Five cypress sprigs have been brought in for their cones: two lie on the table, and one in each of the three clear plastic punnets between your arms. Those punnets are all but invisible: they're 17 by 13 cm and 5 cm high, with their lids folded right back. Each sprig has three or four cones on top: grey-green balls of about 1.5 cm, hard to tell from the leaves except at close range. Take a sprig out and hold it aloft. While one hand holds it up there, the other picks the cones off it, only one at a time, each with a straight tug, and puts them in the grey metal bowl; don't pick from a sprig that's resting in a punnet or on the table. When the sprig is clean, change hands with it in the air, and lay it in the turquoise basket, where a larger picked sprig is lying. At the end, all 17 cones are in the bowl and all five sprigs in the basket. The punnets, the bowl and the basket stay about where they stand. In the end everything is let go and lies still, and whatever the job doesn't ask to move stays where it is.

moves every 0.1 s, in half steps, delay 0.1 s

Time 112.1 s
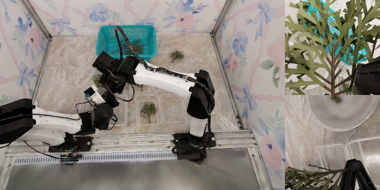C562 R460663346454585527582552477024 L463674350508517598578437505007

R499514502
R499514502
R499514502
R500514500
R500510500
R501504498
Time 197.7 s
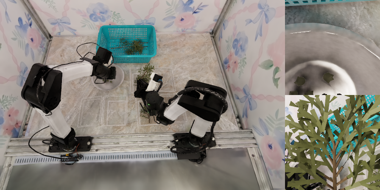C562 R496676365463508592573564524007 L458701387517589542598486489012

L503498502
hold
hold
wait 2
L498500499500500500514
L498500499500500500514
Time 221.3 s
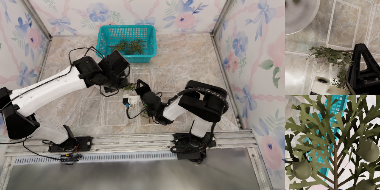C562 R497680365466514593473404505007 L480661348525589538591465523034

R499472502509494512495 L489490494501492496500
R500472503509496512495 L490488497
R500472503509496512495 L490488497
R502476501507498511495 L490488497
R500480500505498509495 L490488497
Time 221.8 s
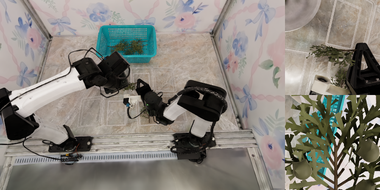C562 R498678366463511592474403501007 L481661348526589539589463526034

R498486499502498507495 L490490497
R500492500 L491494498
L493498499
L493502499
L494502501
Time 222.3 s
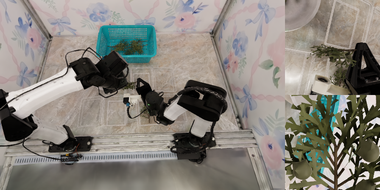C562 R497677366462509592476403500007 L480660347527588539588461526034

hold
hold
hold
hold
hold
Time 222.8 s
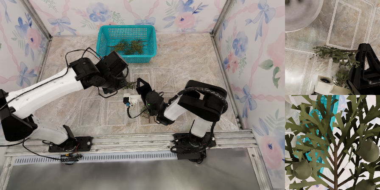C562 R497677366462509592477403500007 L479660347525588540589463527034

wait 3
L504514508
L509528515
L514548524501498498500
L521560529501496498500
L519554530
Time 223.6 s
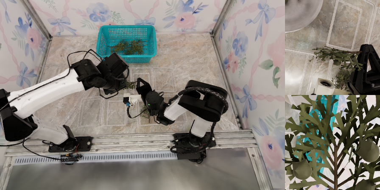C562 R497677366462509592477403500007 L480664348525588540589463527034

L521544532502498497494
L521534529504498495494
L519532528
L516530522
L512528520
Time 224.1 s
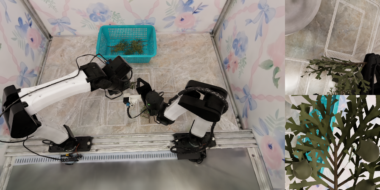C562 R497677366462509592477403500007 L482670352525588541588462528028

L512526517
L512526517
L510528516
L507526513
L506524512
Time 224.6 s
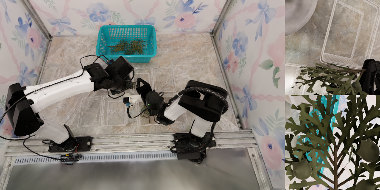C562 R497677366462509592477403500007 L484673354526587541587461528028

L505522509
L504520508
L502518507
L502518507
L502518507
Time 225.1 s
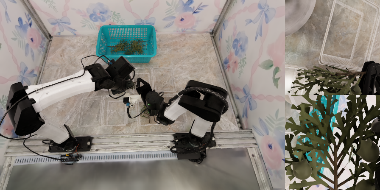C562 R497677366462509592477403500007 L485674354526587542587460528028

L502516504
L502508501
hold
hold
hold
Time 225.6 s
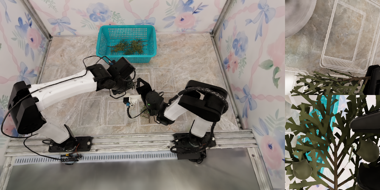C562 R497677366462509592477403500007 L485676355525587541588461528028

hold
L501500498497500498472
L500500500497498498472
L501488476497498498488
L504474450498498499488
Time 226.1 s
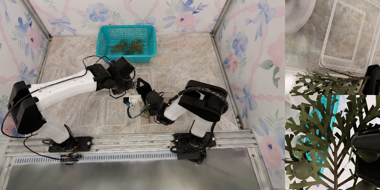C562 R497677366462509592477403500007 L485676355526588541588461528013

L504460427497498500488
L506448408
R505504504 L511438392495502493490
R508508506500506497495 L508434392495502493490
R503504505 L498436412497494495490
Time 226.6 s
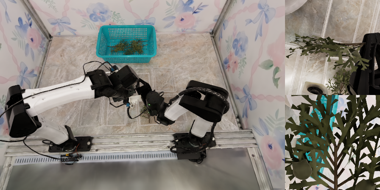C562 R497676365460509591478403500007 L488671342526588540589462526013

R500504503 L488448440498490499490
R497504500 L485458460502490501490
R496502499 L474468507503492502490
R496500499 L465472544508496503490
R496496499 L462474574508502503490
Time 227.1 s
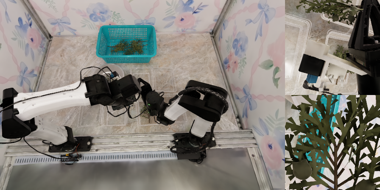C562 R498677366462509592477403500007 L487666334525589538589464528013

R496496499 L466472583509510505490
R496496499 L474472581508516503490
R496496499 L492474555507518501490
R496496499 L492482555506520502490
R496496499 L489490560506520505490
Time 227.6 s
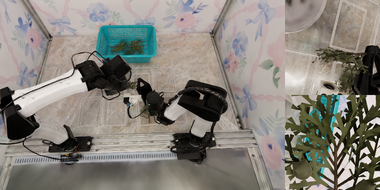C562 R498677366462509592477403500007 L480665348522589540591466526013

R497496500 L482490575506520505490
L489488560508516503490
L487490556509518502490
L481494556509520502490
L471500569508520503490
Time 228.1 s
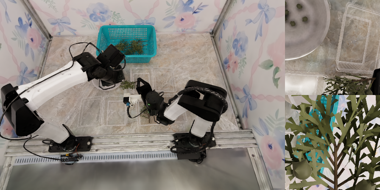C562 R497677366462509592477403500007 L474667360520590539594470519013

L477502556508516503490
L479508550508518503490
L475510549508520503490
L461520556506520505490
L467522543503514505490
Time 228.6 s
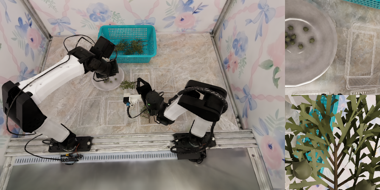C562 R497677366462509592477403500007 L465670372520589540596473511013

L472530539505518507490
L474534540506520505490
L465542548508520506490
L471532541506514505490
L483540538508516503490
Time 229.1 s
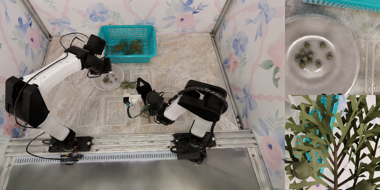C562 R497677366462509592477403500007 L456677379518590539597478505013

L494548541509518505490
L491560544509520505490
L495566542508516506490
L503554535509514505490
L515542530512514501490
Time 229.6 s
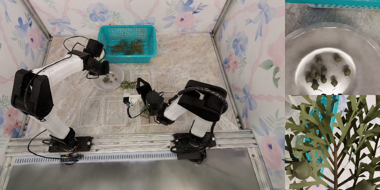C562 R497677366462509592477403500007 L452691385517591538599483496013

L514528524510510500490
L514522521510508500490
L512518520507506501490
L510518516507506501490
L510518513504506501490
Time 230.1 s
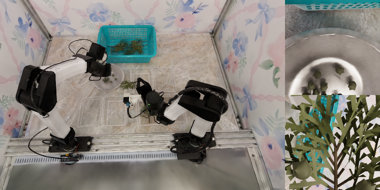C562 R497677366462509592477403500007 L453696388518590540598484492013

L510518510504506501490
L508512509
L509512507
L508514506
L508512506
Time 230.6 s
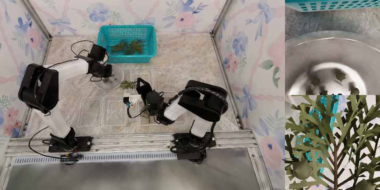C562 R497677366462509592477403500007 L453699389518589541598485489013

L506510505
L508504503
L508502503
L506502502
L506502502
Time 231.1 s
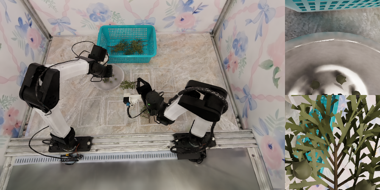C562 R497677366462509592477403500007 L453700389518589541598485489013

L504502501
L504502501
hold
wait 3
L500498500500500500514
L500500500500500500512
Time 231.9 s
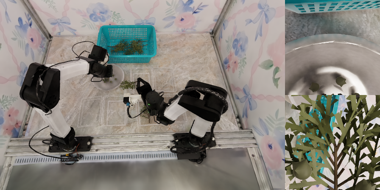C562 R497677366462509592477403500007 L454701390518589542598485489014

L500500500500500500510
hold
hold
hold
L500482497500498497500
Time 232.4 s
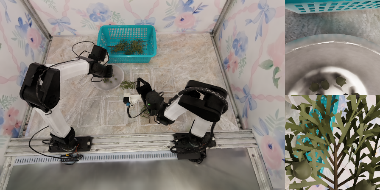C562 R497677366462509592477403500007 L454701390518589542598485489025

L498464496498496496500
L497420490497490490500
L497376488498484483500
L513340477500478474500
L527330463499476472500
L551360435492474471500
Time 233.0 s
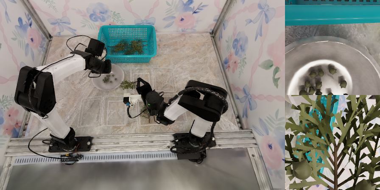C562 R497677366462509592477403500007 L455686389521588543598479495025

L572394414485474473500
L577430411483474476500
L564446421486474479500
L552450437491472483500
L528454461497474488500
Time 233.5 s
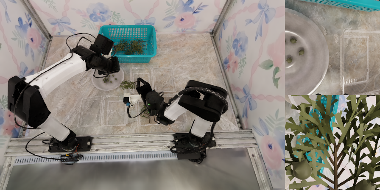C562 R497677366462509592477403500007 L472671374530587538593465506025

L527450463500474487500
L532448456501476486500
L542442444501476483500
L528446458502480484500
L520452455502476484500
